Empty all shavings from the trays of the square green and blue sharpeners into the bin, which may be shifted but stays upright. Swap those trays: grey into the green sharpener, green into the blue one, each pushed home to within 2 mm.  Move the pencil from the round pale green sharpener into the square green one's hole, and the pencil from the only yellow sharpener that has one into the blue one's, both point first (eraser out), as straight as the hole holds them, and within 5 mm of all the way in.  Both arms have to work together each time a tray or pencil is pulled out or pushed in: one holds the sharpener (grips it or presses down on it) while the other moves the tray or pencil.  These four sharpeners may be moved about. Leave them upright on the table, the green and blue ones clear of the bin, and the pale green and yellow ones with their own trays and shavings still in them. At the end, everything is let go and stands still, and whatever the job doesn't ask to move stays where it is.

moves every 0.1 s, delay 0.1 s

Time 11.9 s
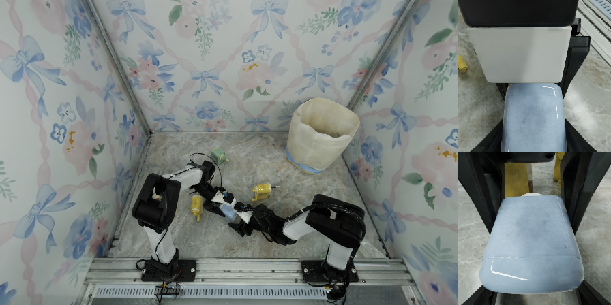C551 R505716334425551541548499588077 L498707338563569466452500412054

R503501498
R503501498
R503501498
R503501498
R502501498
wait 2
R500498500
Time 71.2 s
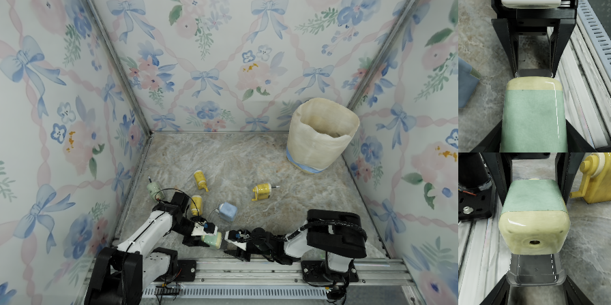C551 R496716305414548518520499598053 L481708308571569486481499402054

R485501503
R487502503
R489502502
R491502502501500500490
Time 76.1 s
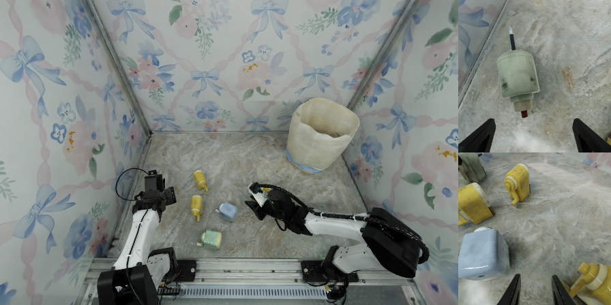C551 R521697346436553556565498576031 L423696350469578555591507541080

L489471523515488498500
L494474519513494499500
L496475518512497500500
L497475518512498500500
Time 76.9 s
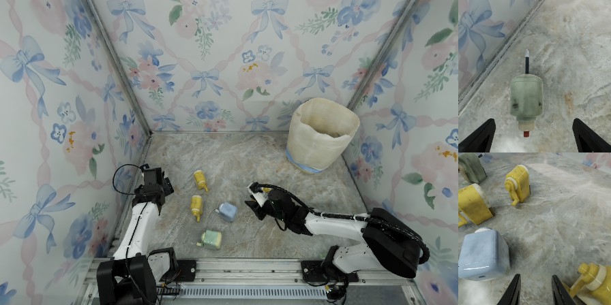C551 R521697346436553556565498576031 L421690356464572559586501551080

L501497501
hold
hold
L501502499
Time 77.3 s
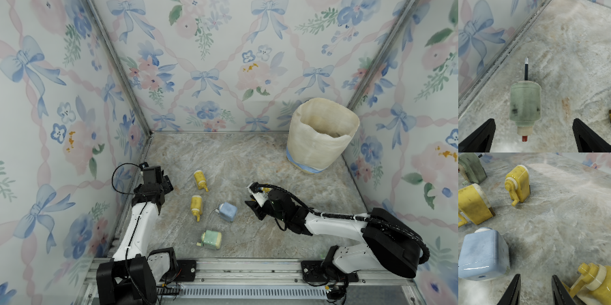C551 R521697346436553556565498576031 L421688357464570561586500551080

L501502499
L501502499
L501502499
L501502499
L501502499
L501502499
L500502499
L500502499
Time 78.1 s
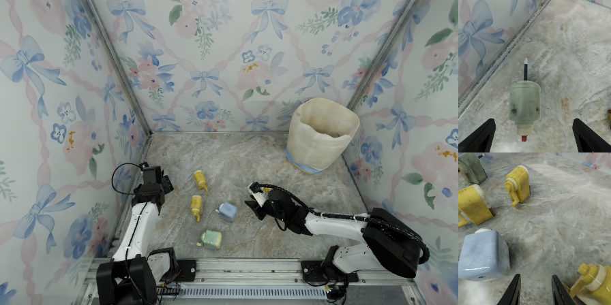C551 R521697346436552556566498576031 L421688357464570561586500551080

L495496492502500501500
L490491486504499501500
L489500492504499502500
L489515501502499501500
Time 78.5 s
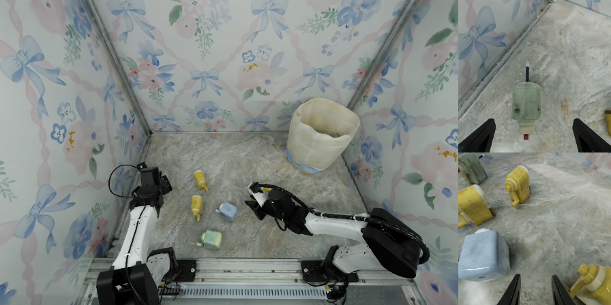C551 R521696346436552557566498576031 L419685355463567564586497551080

L493533509
L492536512498501501500
L492532513
L491528515502501502500
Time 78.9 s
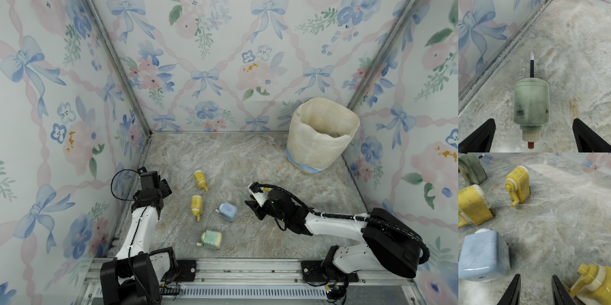C551 R521696346436552557566498576031 L418695356464570562586499552080

L491527515
L491526514
L492526509501500501500
L493527505499500501500
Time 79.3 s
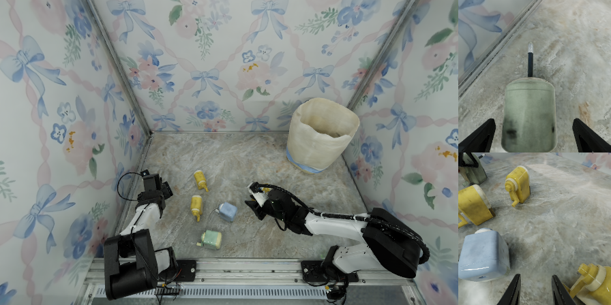C551 R521696346436552557566498576031 L416705359464571561586499551080

L495517503
L496509502
L497502501
L497503500
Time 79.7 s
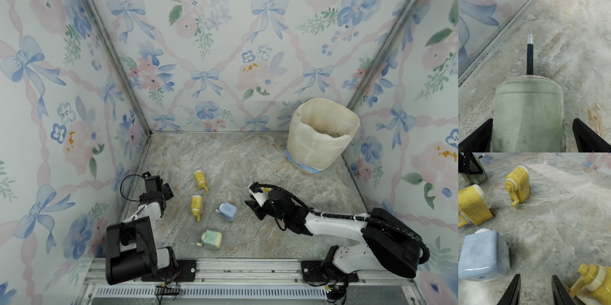C551 R521696346436552557566498576031 L415710360464571560586500551080

L497504498
L498505497
L498505497
L499504498
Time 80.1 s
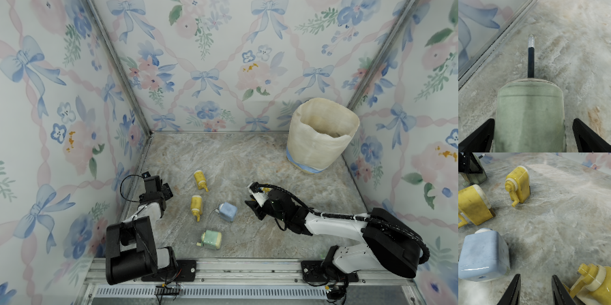C551 R521696346436552557566498576031 L415710360464571561586500551080

L499502499
hold
hold
hold
L500501500499500499461
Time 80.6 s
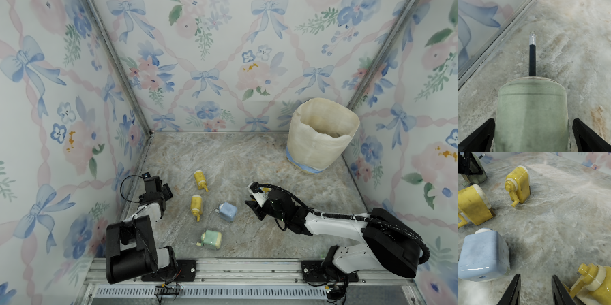C551 R521696346436552557566498576031 L415711360464571561586500551080

L500501500499500499461
L500501500499500499480
L501501500500500500487
L502490496498500499487
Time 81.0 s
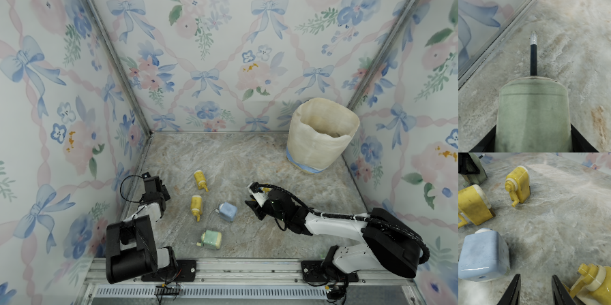C551 R521696346436552557566498576031 L414711360464571561586500551055

L503480491496500499487
L504464493497501499490
L503450499501502500490
L510447508504508501490
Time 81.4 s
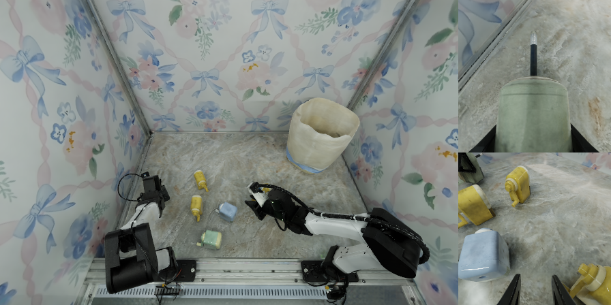C551 R521696346436552557566498576031 L415706357465574558586501551055

L518453510504514501490
L532459511502523500490
L542459512501530500490
L555452518502539500490
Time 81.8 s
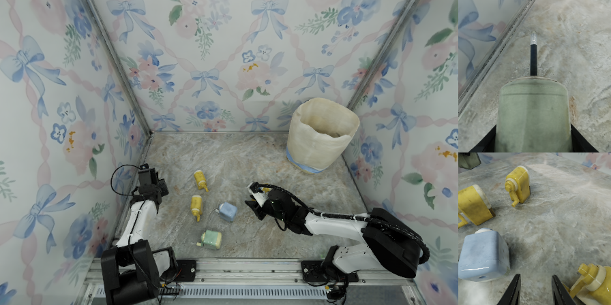C551 R521696346436552557566498576031 L420694359473573563592500540055

L562446522504545500490
L571451525505552499490
L577460527505557499490
L582478525503560499490
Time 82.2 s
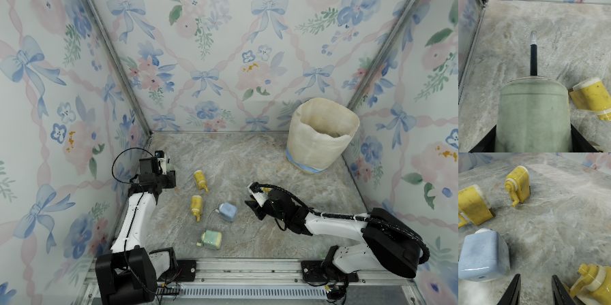C551 R521696346436552557566498576031 L439680368507572569600499491055

L585488522502562499490
L585490518503562498490
L583487516505562497490
L581491516506561496490
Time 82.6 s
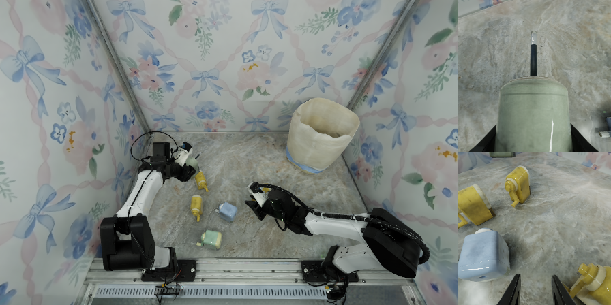C551 R521696346436552557566498576031 L459682375541575552582496443055

L579497515506560495490
L574512512505556495490
L568522508503552495490
L558525503502544495490
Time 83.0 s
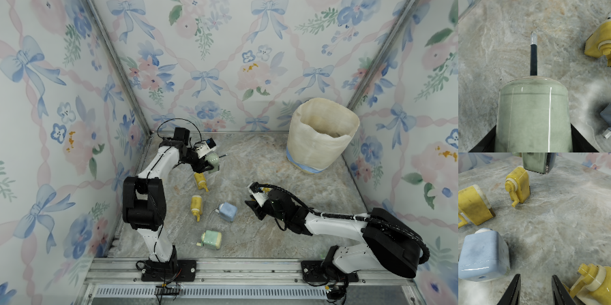C551 R521696346436552557566498576031 L483688386565574519533496406055

L550523502502538495490
L541517500502530494490
L535511502502525494490
R499497502497489499500 L527508499502518494490
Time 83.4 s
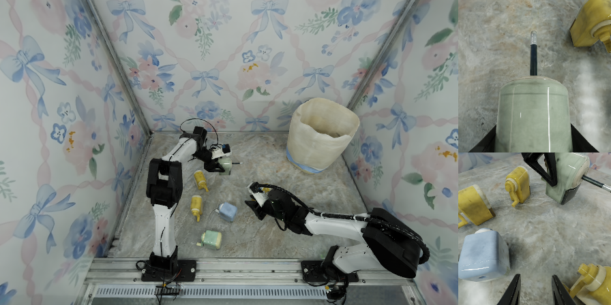C551 R521696346436552557566498576031 L495700391567574499501498400055

R498495504495477498500 L521507498501512494490
R501486523494467499500 L515508493500508494490
R504484532493459499500 L513509494499505494490
R507488546494456500500 L512508493498504494490
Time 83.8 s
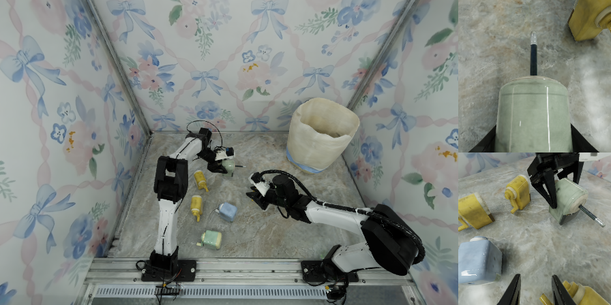C551 R522691357429552547555499583031 L497705392568574496493500400055

R508494550495454502500 L512510491497503495490
R505516546497459502500 L511510491497503495490
R504535541498466502500 L511510491497503495490
R501545513496476501500 L511509491497503495490
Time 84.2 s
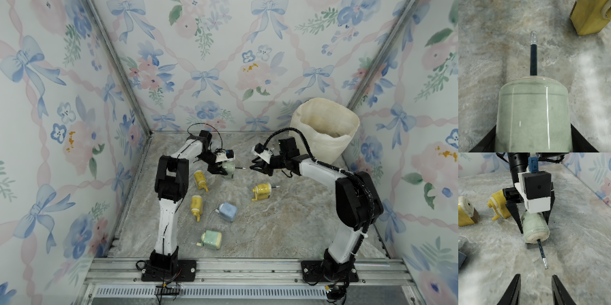C551 R526687387418552525527496596031 L497709392568573495493501400055

R498543495495485501500 L511509490496502495490
R498525482494491502500 L511505490496502495490
R497509484496494503500 L510503490496502496490
R498507485495495503500 L509503490495502497490
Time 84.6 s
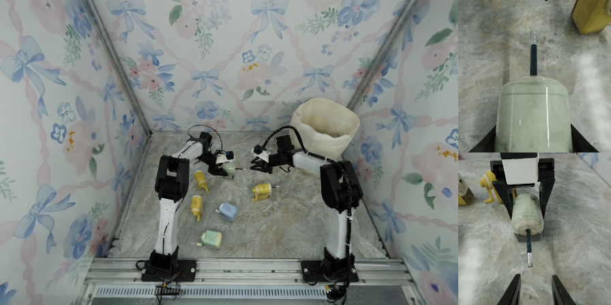C551 R527698392416553515516496599031 L498710392569572496492501400055

R498508485495495502500 L508503489495502498490
R498508485494496502500 L508503489495502498490
R498508486494496502500 L508503490495502498490
R499508487494497501500 L508503490496502498490
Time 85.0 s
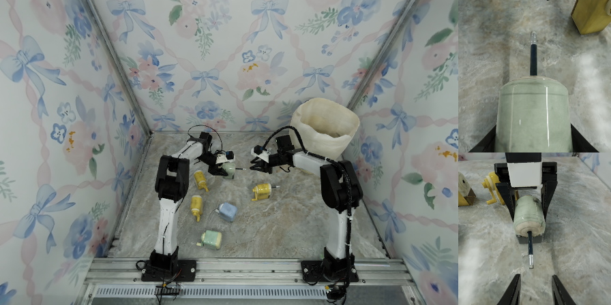C551 R527698391416552514514496599031 L498710392570572496492501400055

R500507490495498501500 L507503492496502498490
R500506493496499500500 L504502493497501499490
R500505496 L502502495
R500503498 L501502496
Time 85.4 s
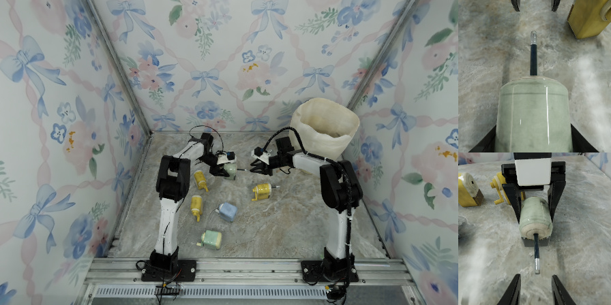C551 R526699388415551510512500599031 L500711391571570494491501400055

L500502496
L500502496
L500502496
L500503497
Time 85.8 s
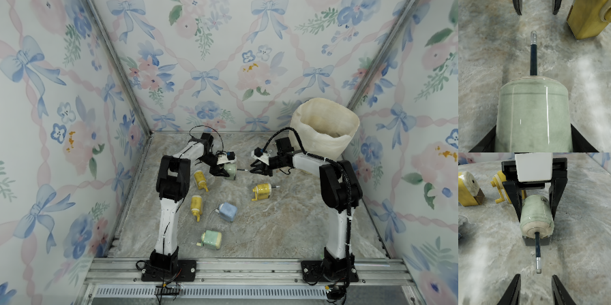C551 R526700388415551509512501599031 L500711391571570493490500400055

L500502497
L499502497
L499502498
L499503498
L499502498
L499502498
L499502498
L499502498
L499502498
L499502498
R492502504 L499502498
R485505506502500501500 L499502498
R479510507 L499502498
R477512509 L499502498
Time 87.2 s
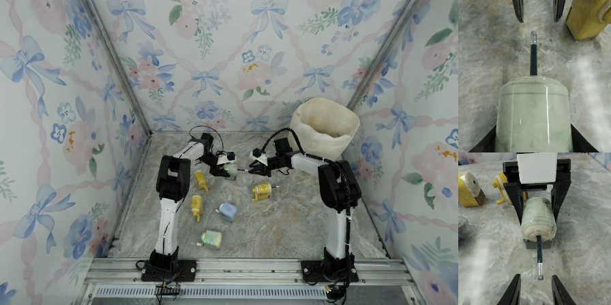C551 R524701387414551508510501599031 L500711391571570493490500400055

R479512510501501499500 L499502498
R480510511 L499502498
R487504513 L499502498
R493499513503502500500 L499502498
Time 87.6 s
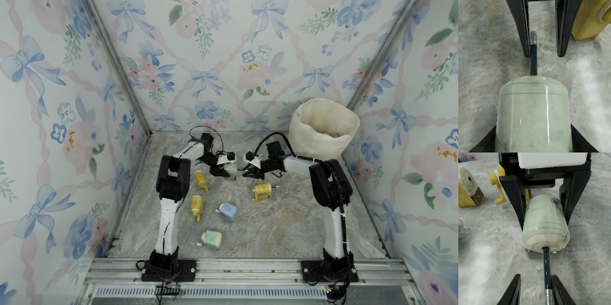C551 R517706386415552506508503600031 L500711391571570493490500400055

R498495512503502500500 L499502498
R499494512503502500500 L499502498
R500496511503502500500 L499502498
R500496510503502500500 L499502498
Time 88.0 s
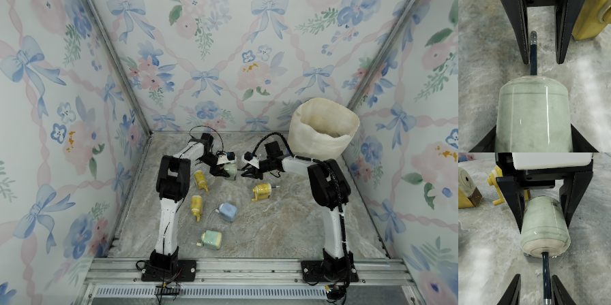C551 R516706387415552506509503600031 L500711391571570493490500400055

R500497509 L499502498
R500499506 L499502498
R500500504 L499502498
L499502498
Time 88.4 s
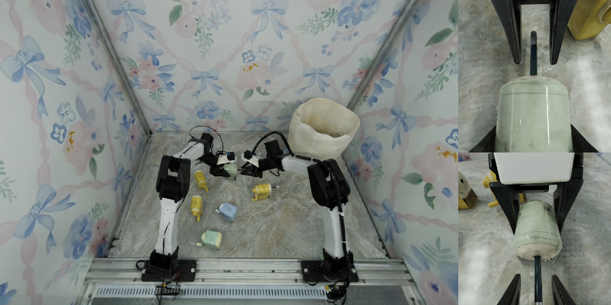C551 R516706389415552508510500600031 L500711391571570493490500400055

L499502498
L499502498
L499502498
R500500500500500500469 L499502498
R500500500500500500469 L499502498
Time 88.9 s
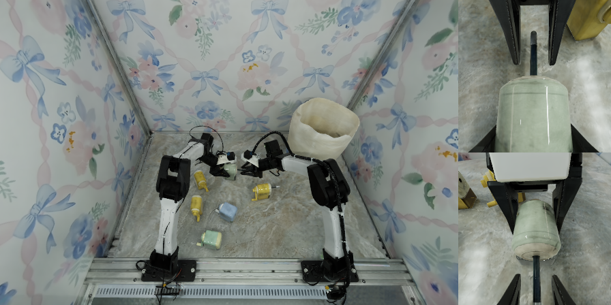C551 R516706389415552509510500599021 L500711391571570493490500400055

R500500500500500500489 L499502498
R500500499500499500495 L499502498
R509500497500499500495 L499502498
R518500496500498500495 L499502498
R527501493 L499502498
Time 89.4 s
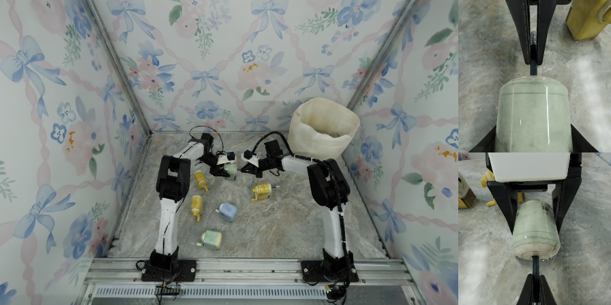C551 R516706389415552509510500600005 L500711391572570493490500400055

R534501492498499500495 L499502498
R536498490497500499495 L499502498
R537494489496501497495 L499502498
R524471486498501499495 L499502498499500501528
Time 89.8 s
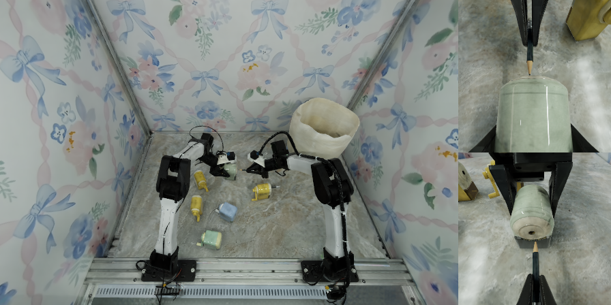C551 R524708390415551508510501599005 L500711391572570493490500400055

R508446483502500501495 L499502498499500501528
R495443466506501503495 L499478503506500499520
R487454449507501503495 L499447516517500496500
R485475433504502502495 L498425519523499495500
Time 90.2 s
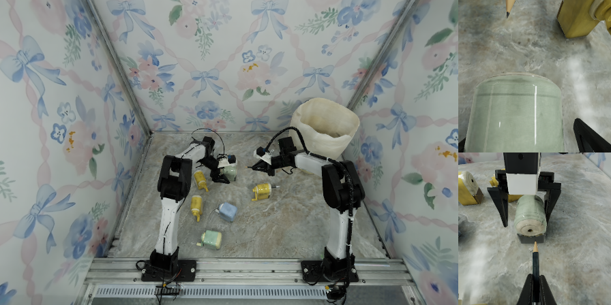C551 R529697385415551511513499599005 L501714386570570487490492401082

R484487434502503502495 L499408520527499494500
R487491437502505502495 L498407518529499494500
R488490440503507502495 L497416514527499494500
R488489442504508503495 L493440502520500496500
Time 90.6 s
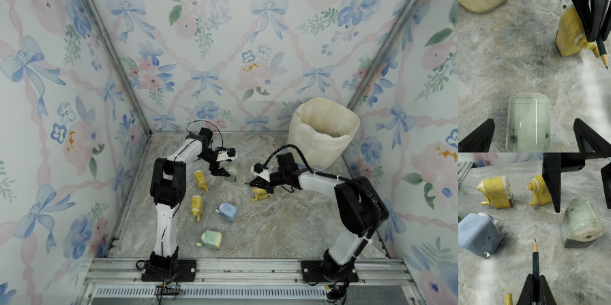C551 R523696358415552510513502599005 L501693387573568498490509401082

R487489443505508503495 L490459492515500497500
R488493445504509504495 L485473479512501498500
R489497447504510504495 L483476471512502498500
R490500448504511504495 L480475462512503497500
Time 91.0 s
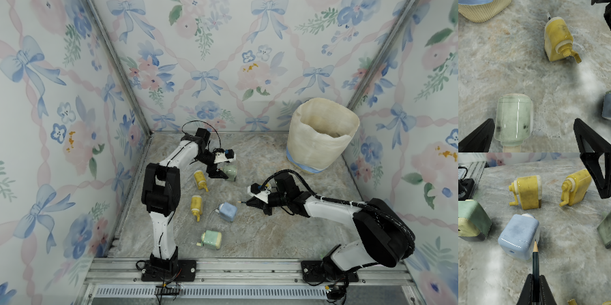C551 R519697338415552513515500599005 L499691377572569496489506401082

R490502450504511505495 L476474457513503497500
R490504450503510505495 L473476448512504497500
R491506451503510506495 L472479441510504497500
R494506459502507504495 L472482436508505497500
